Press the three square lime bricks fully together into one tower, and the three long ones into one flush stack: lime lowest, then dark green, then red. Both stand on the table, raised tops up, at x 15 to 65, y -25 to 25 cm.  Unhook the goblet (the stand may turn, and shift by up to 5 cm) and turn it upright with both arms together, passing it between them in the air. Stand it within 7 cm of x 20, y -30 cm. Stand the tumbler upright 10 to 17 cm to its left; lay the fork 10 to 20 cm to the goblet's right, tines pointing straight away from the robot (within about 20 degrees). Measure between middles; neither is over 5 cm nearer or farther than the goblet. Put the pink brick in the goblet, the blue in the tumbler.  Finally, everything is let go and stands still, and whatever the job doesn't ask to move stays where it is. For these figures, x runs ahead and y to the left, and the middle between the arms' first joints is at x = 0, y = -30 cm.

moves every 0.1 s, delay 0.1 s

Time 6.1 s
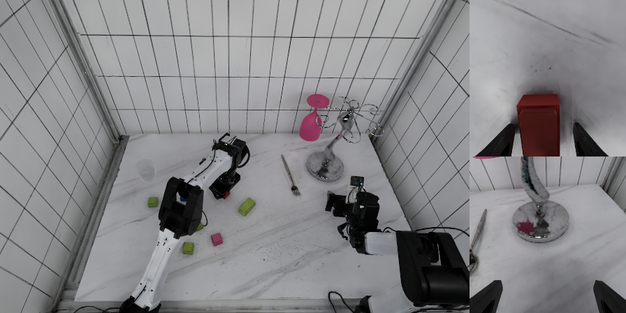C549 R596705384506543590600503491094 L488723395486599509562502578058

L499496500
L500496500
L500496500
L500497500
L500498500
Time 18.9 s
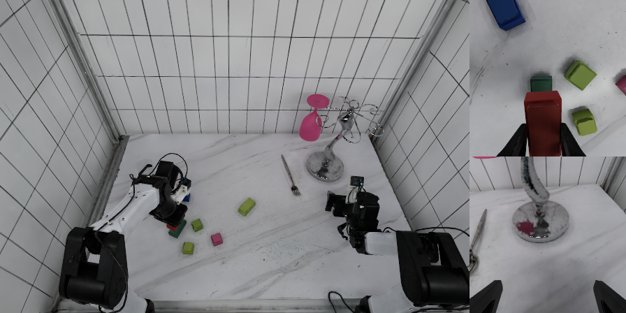C549 R596705384506543590600503491094 L451705356506599515592500460032

L494508501497501493490
L498515501496502494490
L504521501497503496490
L506526501497503497490
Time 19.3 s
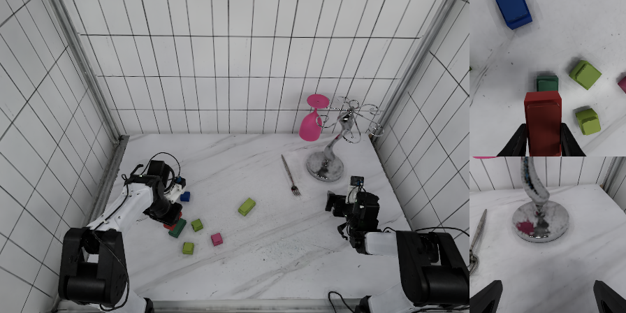C549 R596705384506543590600503491094 L449707357512598514592494461032

L505522501498502498490
L504516503
L503511503
L503510502
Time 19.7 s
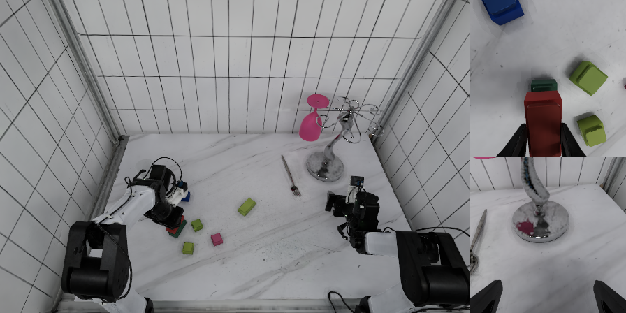C549 R596705384506543590600503491094 L450711357514598513591493460032

L502509500
L502508499497501500490
L502508498497501500490
L502507498497501500490
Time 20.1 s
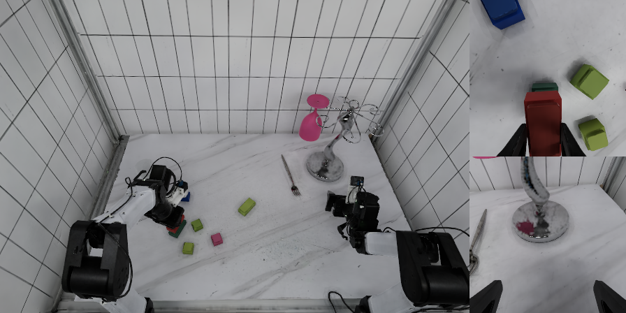C549 R596705384506543590600503491094 L450712358514598514591493460032

L502507498497501500490
L502506498
L501503499
hold
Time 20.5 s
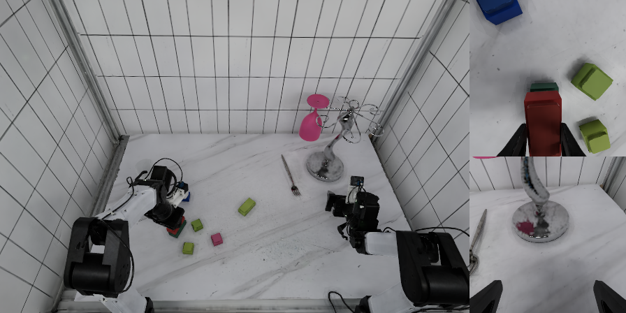C549 R596705384506543590600503491094 L450714357514598511591492460032

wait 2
L502500500
L504500499
L503501499
L503503499
L501503500
L501503499
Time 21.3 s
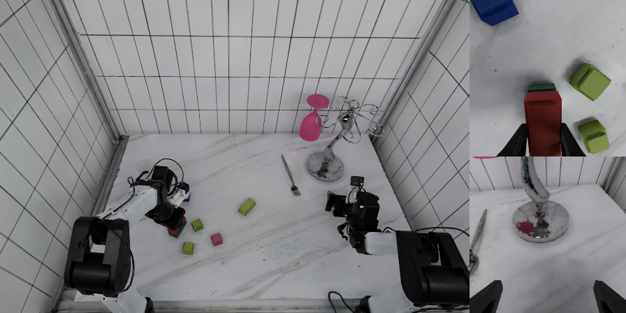C549 R596705384506543590600503491094 L450714357514598511591492459032

L501503499
L501502499
hold
L500502499
hold
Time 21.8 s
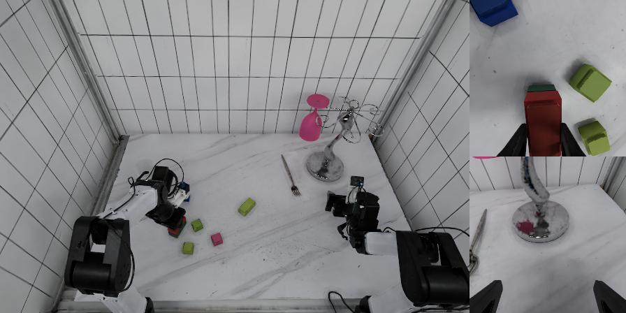C549 R596705384506543590600503491094 L451714358514598512591492459032

hold
L500501498
L500501498
L500501498
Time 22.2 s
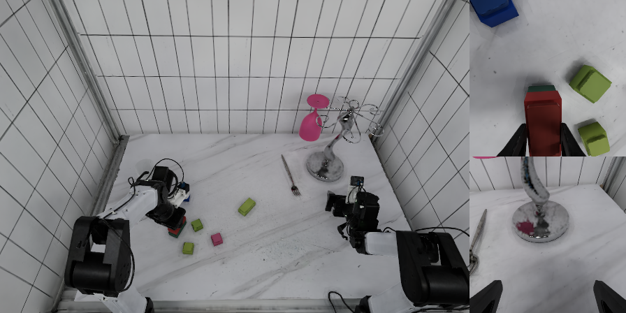C549 R596705384506543590600503491094 L451714358514598512591492460032

L500501498
L500501498
L500501498
L500498498
L500495498
L498495498
L497496498
L497496498
L497496498
L497496498
L497496498
L498496498
L499496498
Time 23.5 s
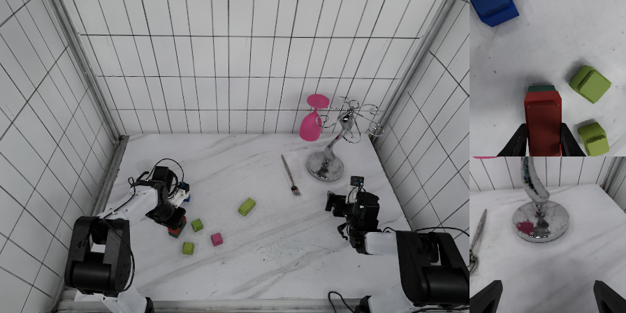C549 R596705384506543590600503491094 L451714358514598512591492460032

L499496499
L499496501
L499497503
L499497504
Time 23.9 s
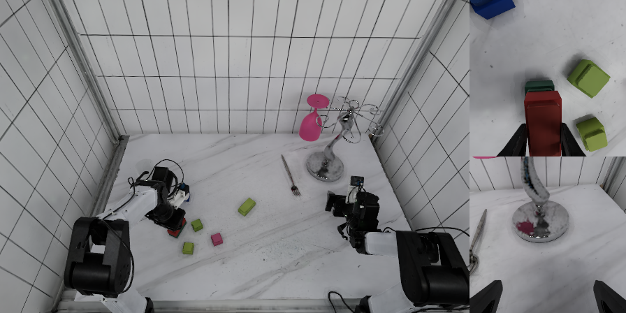C549 R596705384506543590600503491094 L451714356514599510591491460032

L500497505
L500497505
L500498505
L500498505
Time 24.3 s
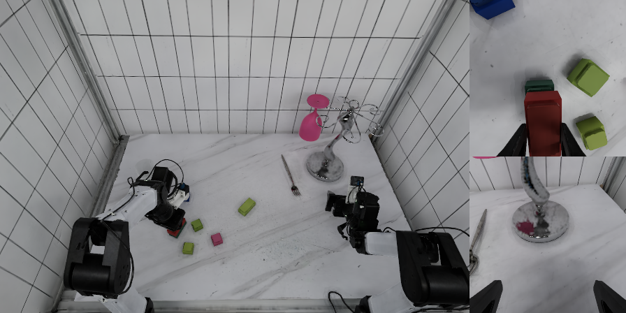C549 R596705384506543590600503491094 L450713356514598510591491459032

L500498504
L500498504
L500498503
L500498503
L500499503
L500499502
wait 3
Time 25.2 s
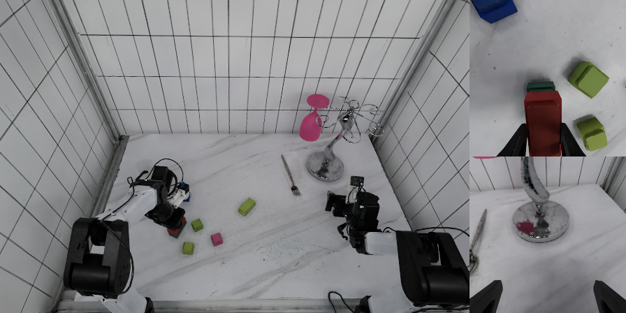C549 R596705384506543590600503491094 L450713357514598511591492459032

hold
L500500501
L500500502
L500503502
L500506501
L499507500
L499507498
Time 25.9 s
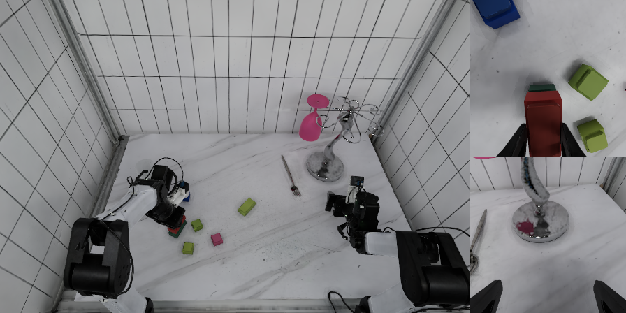C549 R596705384506543590600503491094 L451713358514598513591492459032

L499507497
L500507496
L500507496
L500507496
L500507496
L500507496
L500506496
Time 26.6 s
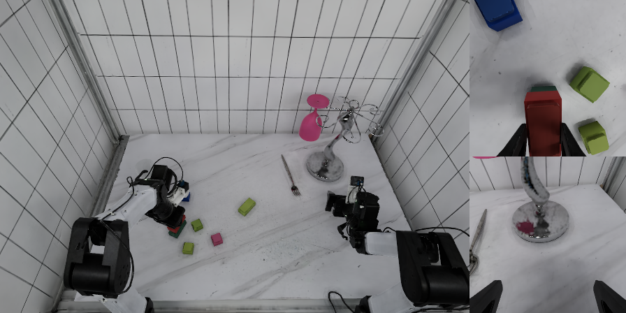C549 R596705384506543590600503491094 L450713358514598513591492460032

L500505496
L500503497
L500502498
hold
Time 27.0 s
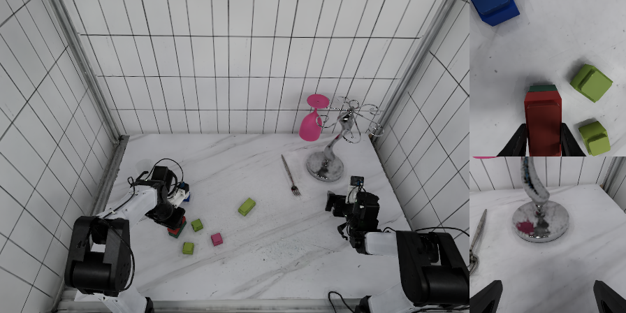C549 R596705384506543590600503491094 L450714358514598511591492460032

hold
L501500498
L502500497
L502501497
L501502497
L501502497
L500502497
L500502497
L500502497
L500502497
L500502497
L500502497
L500502497
L500499497
L500495497
L500496496
L500496495
L500496496
L500496496
L500496496
L500496496
L500496496
L499496496
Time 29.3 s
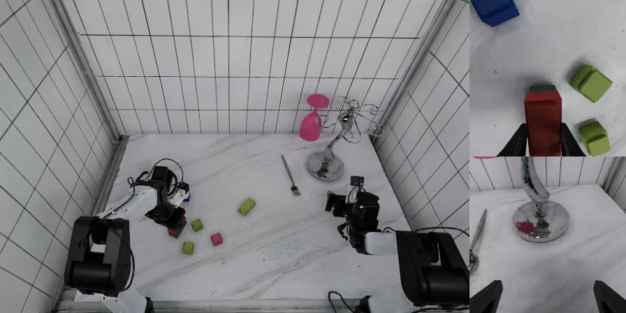C549 R596705384506543590600503491094 L450714357514598512591492460032

L500496497
L500497499
L500498501
L501499502
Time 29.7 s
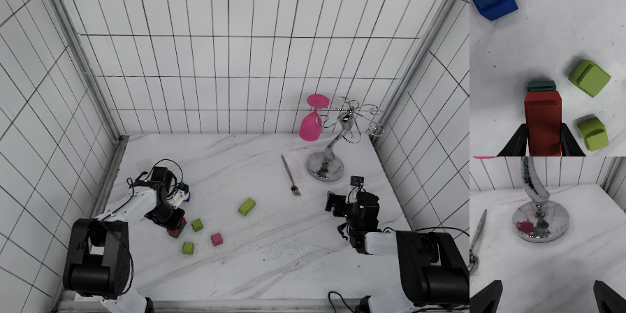C549 R596705384506543590600503491094 L450713356514598511591492460032

L501499502
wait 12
L500499503
L500499504
L500501504
L500505502
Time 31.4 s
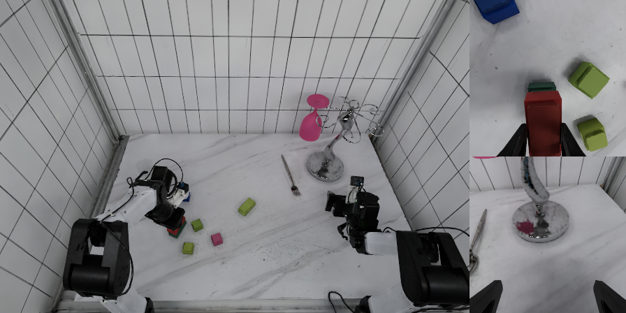C549 R596705384506543590600503491094 L450713357514598512591492460032

L500506500
L500506500
L500507499
L500507499
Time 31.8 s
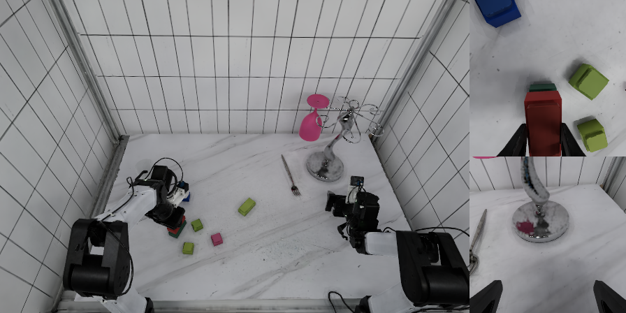C549 R596705384506543590600503491094 L450713358514598513591492460032

L500507499
L500507498
L500506498
L500505498
L500503498
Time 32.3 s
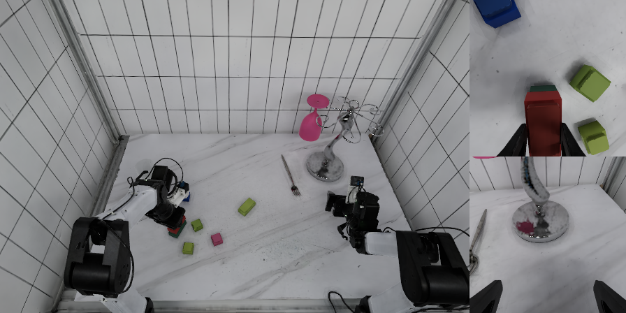C549 R596705384506543590600503491094 L450713358514598512591492460032

L500502498
L500502498
L500502498
L499501498
L500501498
hold
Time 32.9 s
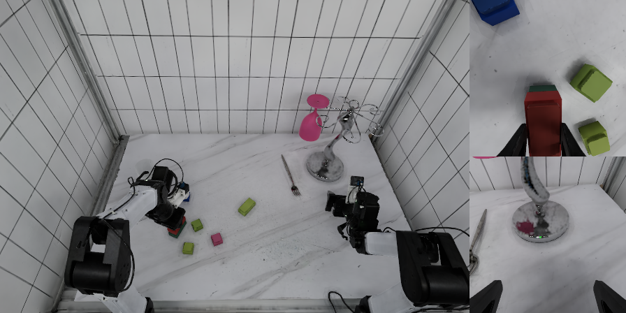C549 R596705384506543590600503491094 L450714358514598512591492460032

hold
L499500498
L499500497
L499501497
L499502497
L499502497
L499502497
L499502497
L499502497
L499502497
L499502497
L499502497
L499502497
L499498497
L499495497
L499495496
L499496497
L499496497
L499496497
L499496497
L499496497
L499496497
L500496498
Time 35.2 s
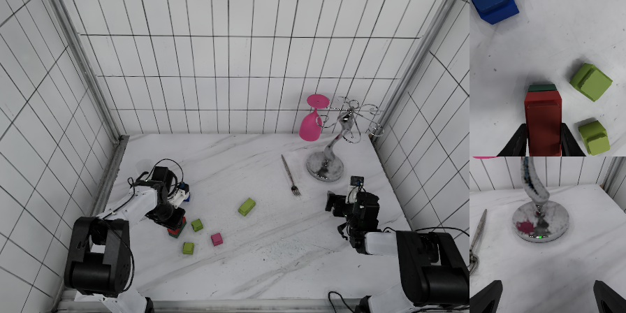C549 R596705384506543590600503491094 L450714357514598511591492460032

L500497500
L500498501
L500499502
hold
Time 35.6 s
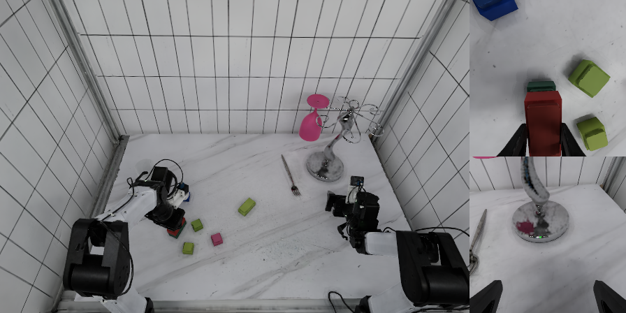C549 R596705384506543590600503491094 L450713357514598511591492460032

hold
L500499503
L500499504
L500501504
L501504504
L501503504
L501503503
L500503502
L500504502
L500504502
L500504502
L500504501
L500503500
L500502499
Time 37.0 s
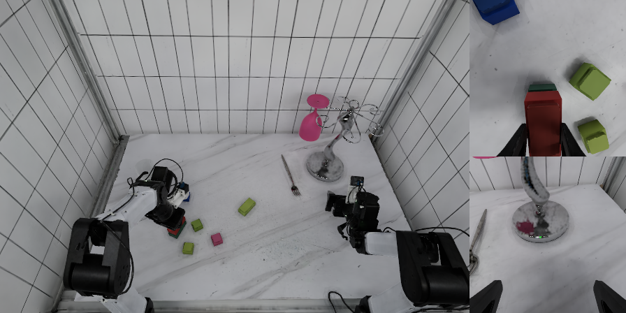C549 R596705384506543590600503491094 L450714357514598512591492460032

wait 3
L500501499
L500502499
L500502499
hold
L501504500
L501506500
L500508497498500500490
L498511494496500501490
L498511494496500501490
L498514491495500501490
L498516488493500501490
L497519485492500502490
L497521482490500502490
L496524479489500503490
L495526477487500503490
L494528474486500503490
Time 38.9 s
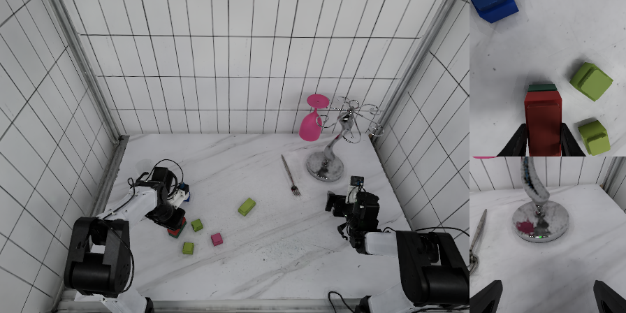C549 R596705384506543590600503491094 L450715357514598511591492460031

L494529472485500503490
L494529469485500504490
L494531466483500504490
L493533463482500504490
L500500500500500500490
L500500500
L499505496
L498505495
L499497495
L499490496
L505474499498501501490
L512458502498502501490
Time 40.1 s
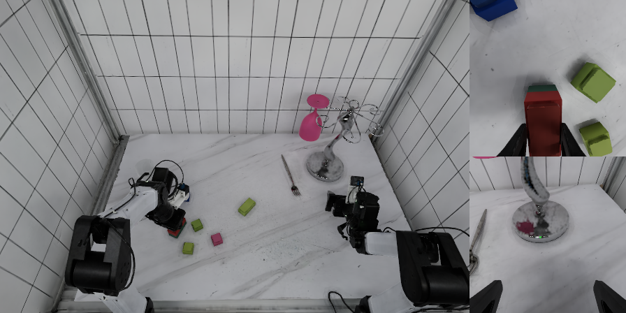C549 R596705384506543590600503491094 L450715357514599510591491460032

L533449512501506502490
L551450516501508503490
L563468515499508504490
L564485515497506505490
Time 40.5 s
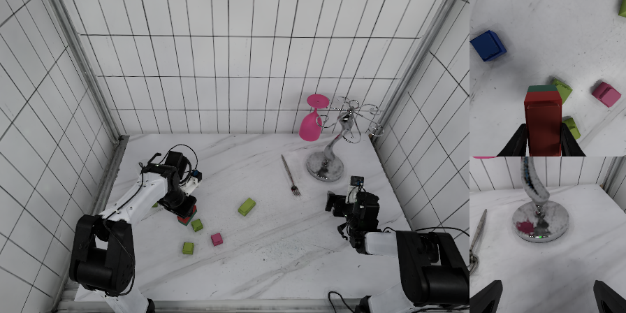C549 R596705384506543590600503491094 L467699364515598512585494448032

L561500515497504505490
L561504518499503505490
L562503522501503504490
L563502524502504503490
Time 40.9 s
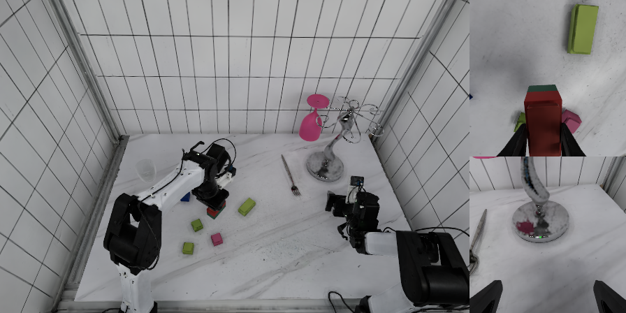C549 R596705384506543590600503491094 L490702370512599508580495440032

L554501521502503503490
L544501517502502503490
L527499510501500504490
L516497507500499503490
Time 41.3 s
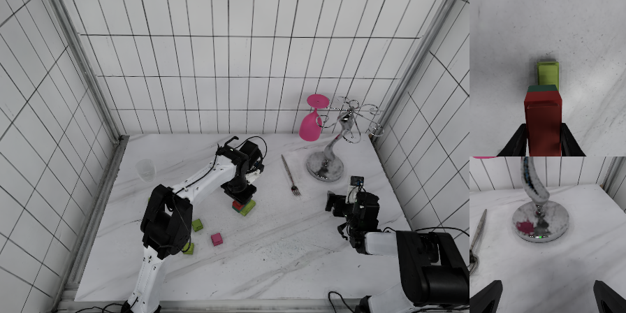C549 R596705384506543590600503491094 L508704376512599510575497434032

L504496503500498503490
L499496501500498503490
L497496500500498502490
L498496502
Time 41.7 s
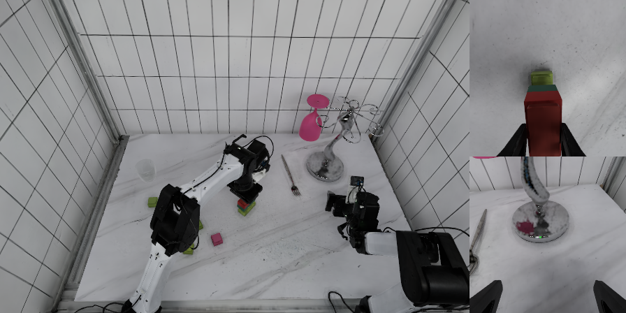C549 R596705384506543590600503491094 L510704377511599509575498434032

L499495502
L499496503
L499496502
L499498501
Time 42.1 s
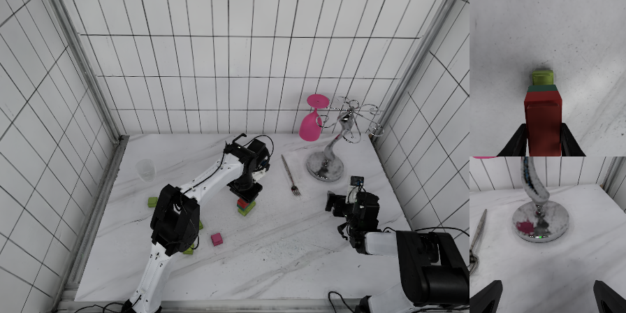C549 R596705384506543590600503491094 L510703377510599509576498435031

hold
hold
hold
hold
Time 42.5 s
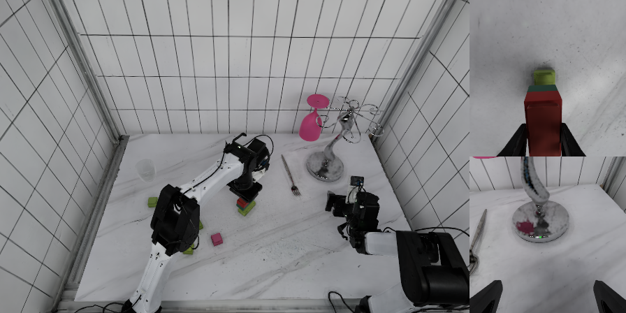C549 R596705384506543590600503491094 L509703377509599509577499436031

L500500502499500498490
L499500504498500495490
L500504505498501494490
L502508505497501494490
L503513504498501495490
L504517502498502496490
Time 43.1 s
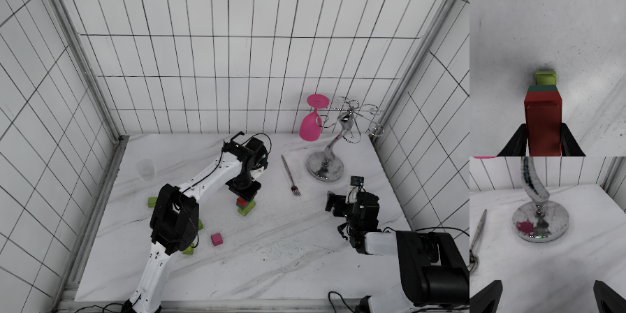C549 R596705384506543590600503491094 L509704378512599508578496437031

L504516500499503497490
L503514500499503498490
L503511500499502498490
L502509500499502498490
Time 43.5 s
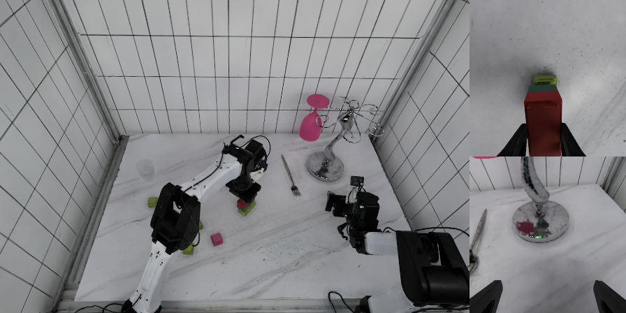C549 R596705384506543590600503491094 L510707378513599508577495437031

L501508499499502498490
L501508498499502498490
L501507498499502498490
L501505499499502498490
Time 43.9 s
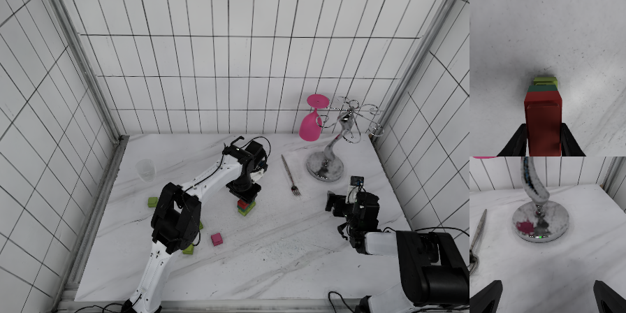C549 R596705384506543590600503491094 L510708379513599508577495437031

L501503499499502498490
L501503499499502498490
L500503499
L500502499
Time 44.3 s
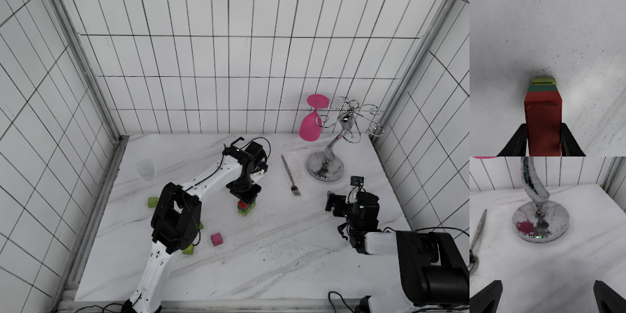C549 R596705384506543590600503491094 L510709378514599507577494436032

hold
hold
hold
hold
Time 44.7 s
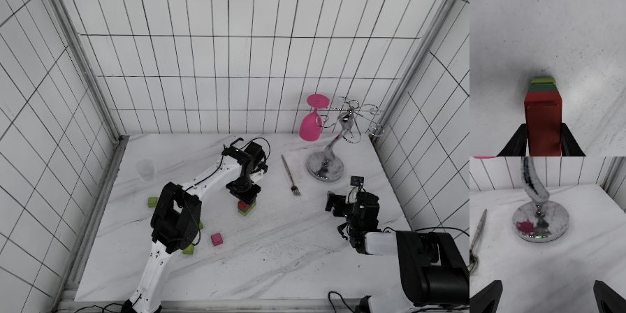C549 R596705384506543590600503491094 L510709379515599507576493435031

L499498499
L500496500
L499496500
L500496500
L502496500501500499490
L504496500
L503496500
L503496499
L503496500
L502496500
L503496499
L503496499
L502496500
L501496500
L501496501
L501496500
L501496501
L501496501
L501496502
L501496502
L501497502
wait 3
L500499500
L500499499
L500501499
L499504499
L499504499
L499504498
L499503498
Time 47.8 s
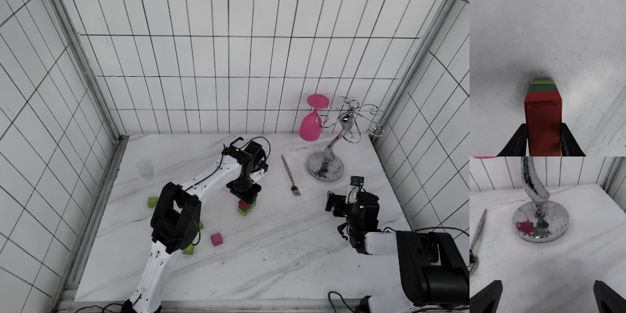C549 R596705384506543590600503491094 L511709379516598507576493436031

L498503498
L498503498
L498503498
L499503498
hold
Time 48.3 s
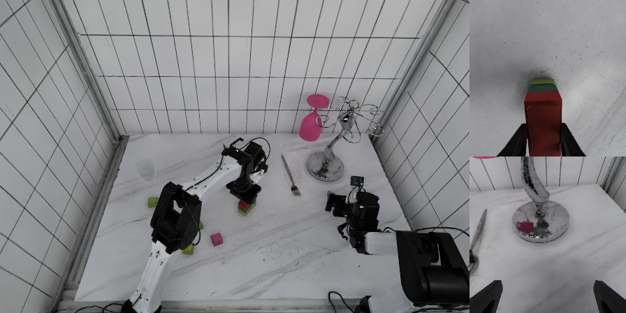C549 R596705384506543590600503491094 L511710379516598507576492436031

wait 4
L499502499499500501490
L499502499
hold
L500503500
L500505500
L499509499499500502490
L498512497497500502490
L497512497497500502490
L496516495496500503490
L495519494495500504490
L494522493494500505490
L493526491493500505490
L492529490492500506490
L491532488491500507490
L489535487490500508490
L488538485489500508490
L487542483489500509490
L485545482488500510490
L484548480487500511490
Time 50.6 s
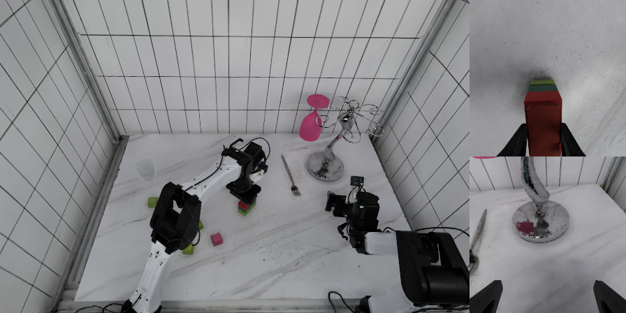C549 R596705384506543590600503491094 L511710379516598508576493436031

L483551479485500512490
L481554477484500513490
L480557475484500514490
L478559474483500514490
L477562472482500515490
L477562472482500515490
L475563470481500516490
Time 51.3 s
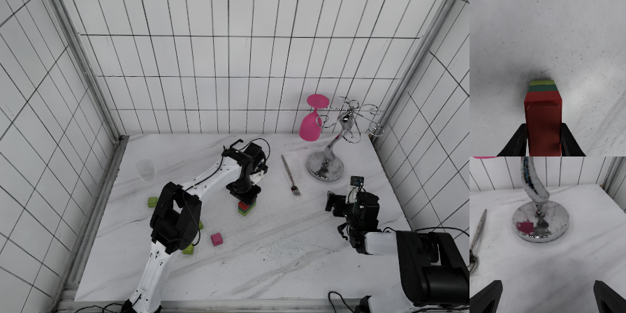C549 R596705384506543590600503491094 L511711379516598507576493436032

L475561470481500516490
L475561470481500516490
L475561470481500516490
L475561470481500516490
L475561470481500516490
L475561470481500516490
L475561470481500515490
L475561470481500515490
L475561470481500516490
L475561470481500516490
L475561470481500515490
L475561470481500515490
L475561470481500515490
L500500500500500500490
hold
L499502499
L499502499
L499494499
L499486499500500500490
L492470499501500499490
L485456500503500498490
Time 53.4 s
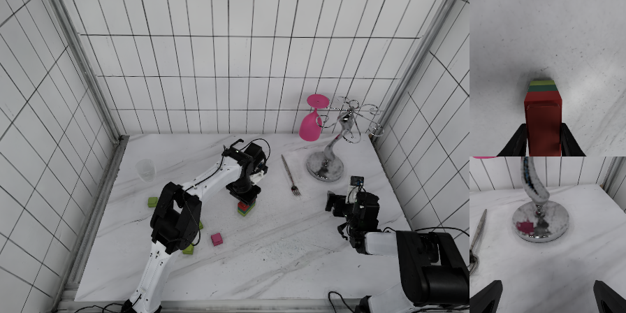C549 R596705384506543590600503491094 L510710378515599507576493436032

L463461499504500498490
L443471498504501498490
L435497497501501500490
L442518500499502501490
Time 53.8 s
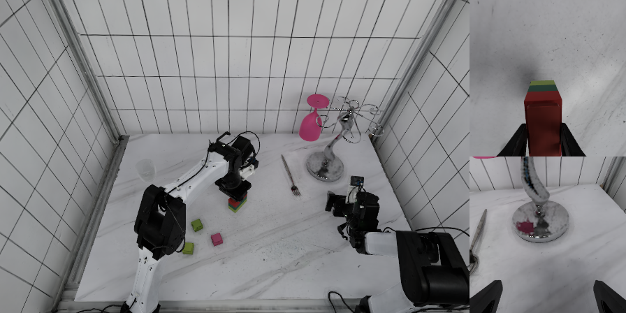C549 R596705384506543590600503491094 L494699375514599508578494438032

L470529502499504500490
L490531503500505499490
L504520505502506497490
L507513507503505497490
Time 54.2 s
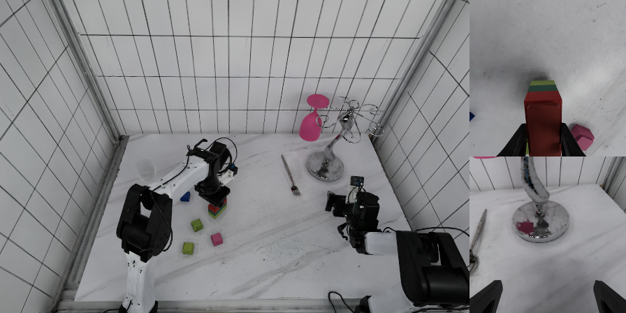C549 R596705384506543590600503491094 L485708374512599505579494439032

L506509506502504497490
L505508504501503498490
L504508502500503498490
L503507501
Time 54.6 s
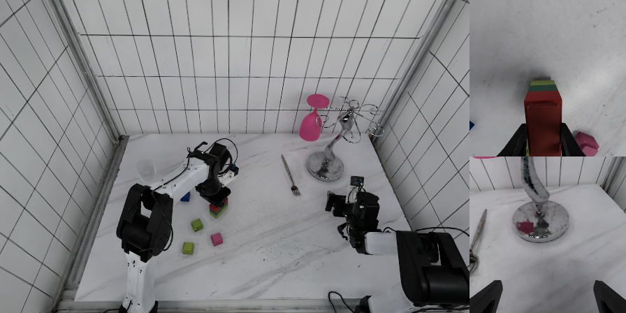C549 R596705384506543590600503491094 L485709376513599508578495438031

L503507500
L502506500
L503506500
L502505500
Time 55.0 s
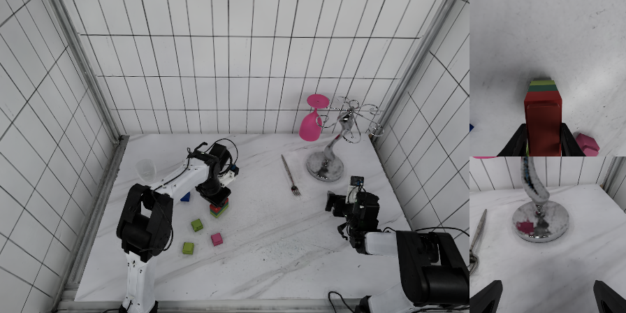C549 R596705384506543590600503491094 L486709376514599508577494437031

L501505500
L500505500
L500505499
L500505499
